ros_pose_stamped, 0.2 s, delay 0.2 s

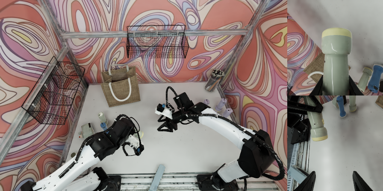R 250 -11 192, -7 78 -62, 95 -14 -28, 63. L 224 149 204, 65 -24 -72, -45 64 -62, 36. Camera -94 65 882, 63 1 -78, -1 -100 -2
right_pose: {position: {x: 0.2502, y: -0.0111, z: 0.1918}, orientation: {x: -0.718, y: -0.544, z: -0.229, w: 0.369}}
right_gripper: {position: 0.0632}
left_pose: {position: {x: 0.2244, y: 0.1495, z: 0.2038}, orientation: {x: -0.343, y: 0.862, z: -0.248, w: 0.279}}
left_gripper: {position: 0.0362}

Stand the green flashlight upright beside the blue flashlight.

right_pose: {position: {x: 0.2434, y: -0.0143, z: 0.1977}, orientation: {x: -0.713, y: -0.546, z: -0.223, w: 0.379}}
right_gripper: {position: 0.0642}
left_pose: {position: {x: 0.2213, y: 0.2202, z: 0.1855}, orientation: {x: -0.385, y: 0.858, z: -0.082, w: 0.330}}
left_gripper: {position: 0.0000}
